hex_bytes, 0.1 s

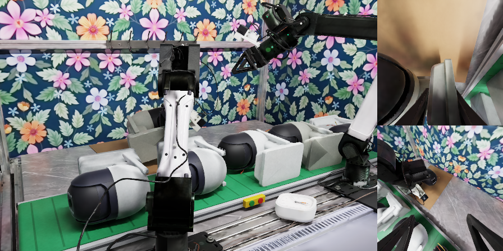R 170 94 1029, -76 57 32, 38 0 92, 95. L -71 301 953, -36 93 3, 37 17 -91, 40. Camera 411, 0 27 96, 100 -1 0

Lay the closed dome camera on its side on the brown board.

80080080080080080000283C8138507A47E8842FFF
